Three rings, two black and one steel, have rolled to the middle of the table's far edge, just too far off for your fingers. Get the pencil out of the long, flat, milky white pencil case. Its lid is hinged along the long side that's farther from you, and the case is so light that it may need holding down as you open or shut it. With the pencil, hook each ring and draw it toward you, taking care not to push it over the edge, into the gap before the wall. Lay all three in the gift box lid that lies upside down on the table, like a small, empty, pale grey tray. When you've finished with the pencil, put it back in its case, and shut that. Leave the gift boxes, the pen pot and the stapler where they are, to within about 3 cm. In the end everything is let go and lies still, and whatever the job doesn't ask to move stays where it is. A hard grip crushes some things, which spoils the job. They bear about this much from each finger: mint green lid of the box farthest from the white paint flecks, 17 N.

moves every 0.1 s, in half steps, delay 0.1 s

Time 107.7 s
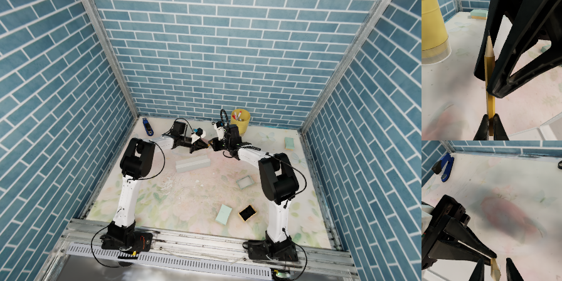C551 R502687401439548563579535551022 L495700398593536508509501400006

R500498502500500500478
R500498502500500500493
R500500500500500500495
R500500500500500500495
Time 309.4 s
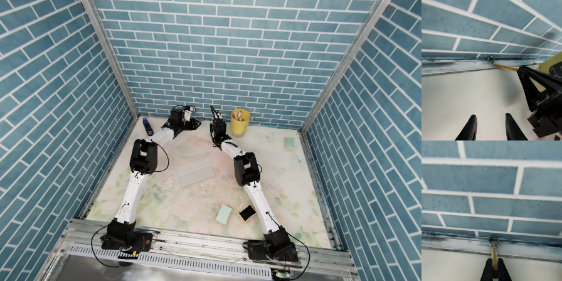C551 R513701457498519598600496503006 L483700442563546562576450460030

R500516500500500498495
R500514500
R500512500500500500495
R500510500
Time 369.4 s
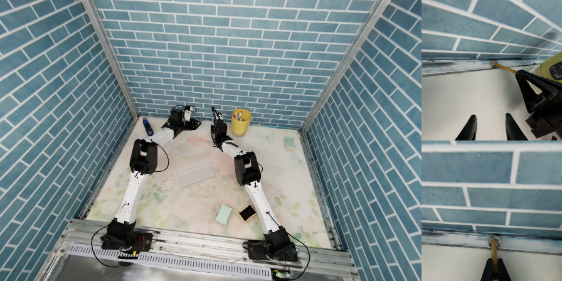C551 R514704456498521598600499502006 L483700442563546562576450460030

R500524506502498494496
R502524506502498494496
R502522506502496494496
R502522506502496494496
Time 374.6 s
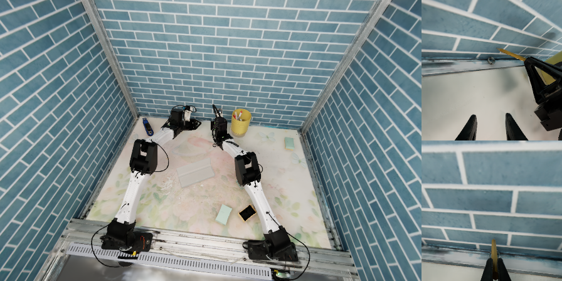C551 R514695458496512599600498504006 L483700442563546562576450460030

R497480484484500499496
R496488480480500500496
R494498476478500500496
R492508477476500500496
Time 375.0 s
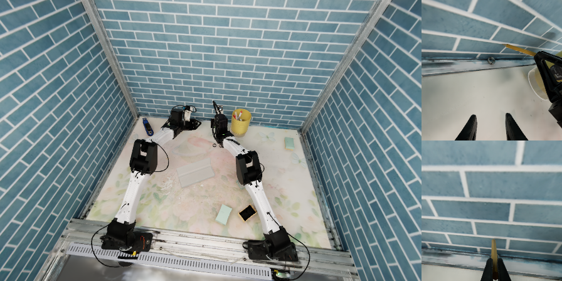C551 R514691458496513599600499504006 L483700442563546562576450460030

R490514477476500500496
R490524479478500498496
R489528483482500497496
R489528485486500499496
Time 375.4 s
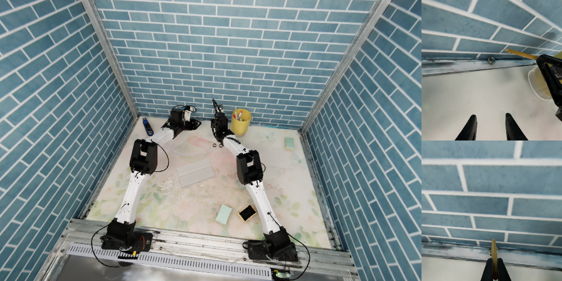C551 R514691456497520598600499504006 L483700442563546562576450460030

R491532487488500499496
R493538489488500499496
R495548490486500497496
R497556490486500497496
R497560490484500497496
R497562490484500497496
R499568490484500497496
R501572490484500497496
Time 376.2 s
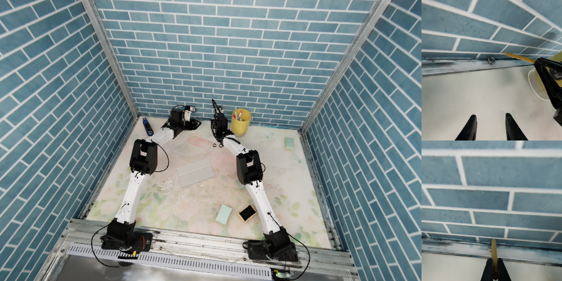C551 R514692455497523597600498503006 L483700442563546562576450460030

R501574490484500497496
R501580490482500497496
R503584490482500497496
R503582492482500497496
R503582492482500495496
R501582490482500495496
R499580490482500495496
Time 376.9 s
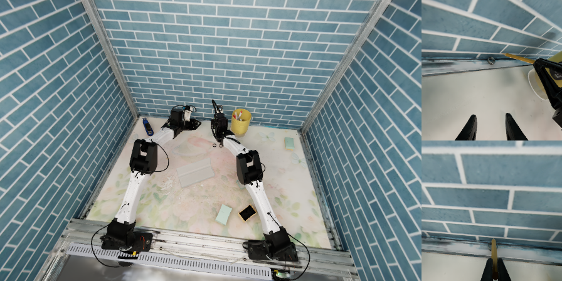C551 R514693455497523597600498503006 L483700442563546562576450460030

R501580490482500497496
R503580492482500497496
R503572492484500497496
R499548492488500497496
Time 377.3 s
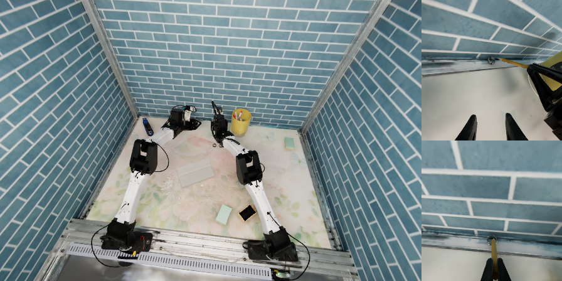C551 R514699455498527596600497503006 L483700442563546562576450459030

R498516496
R500504498
R500504498
R500504498
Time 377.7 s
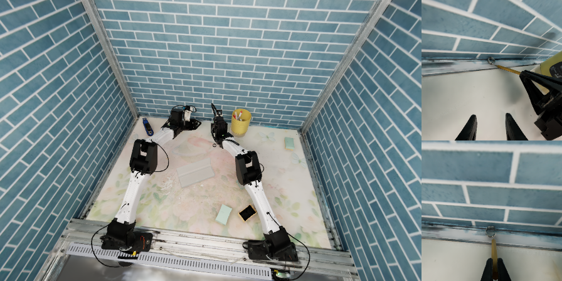C551 R514702454498530595600497503006 L483700442563546562576450459030

R500504498
R500504498
R500504498
R500504498
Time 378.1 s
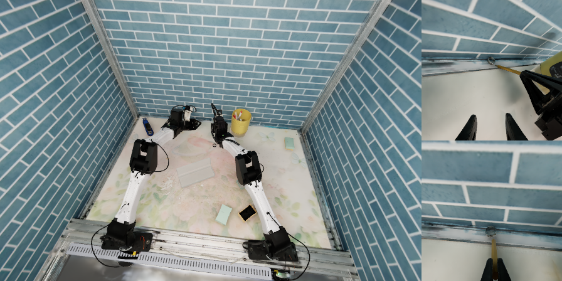C551 R514702454498530595600497503006 L483700442563546562576450459030

R500504498
R500504498
R500504498
R498508498
R496510496
R494514496498498500496
R494516496
R494518496
R494520496
R494522496
R494522496
R494524498
R494524498
R492522501500498500496
R492522501
R492520501502498502496
R492518501
R492514501504498502496
R492512503
R492510503
R492510503
R492510503
R492510503
R492510503
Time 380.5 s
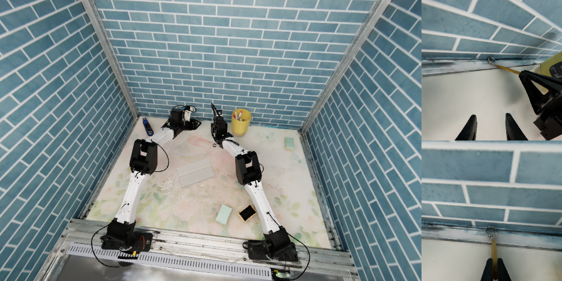C551 R514703455498530595600497503006 L483700442563546562576450459030

R492508501
R494506500
R494506498
R494506498
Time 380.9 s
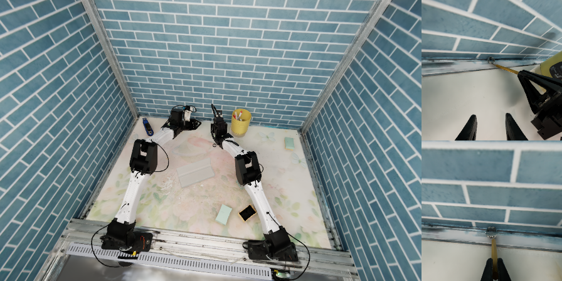C551 R514703455498528596600498503006 L483700442563546562576450459030

R496504498
R496504498
R496504496
R496504498
R496504496
R498504498
R498504498
R498504498
R498504498
R496502496
R494500496500498500496
R494500496
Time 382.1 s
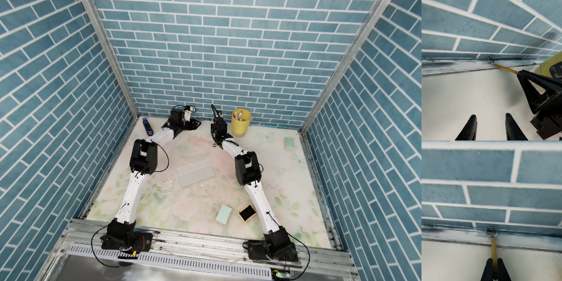C551 R514703455498527596600498503006 L483700442563546562576450459030

R492498497
R494498496
R494498496
R494498496
R494498496
R494498498
R494498498
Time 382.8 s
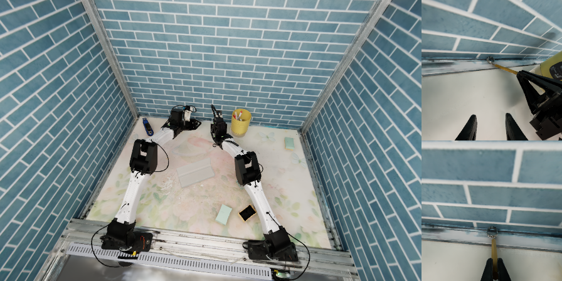C551 R514703455497527596600498503006 L483700442563546562576450459030

R496498498
R496498498
hold
R498502498
R498504500
R500506500
R502506502
R504506502500498502496
R506508504
R506506504
R508504503502500502496
R508504503
R510506503
R510504503
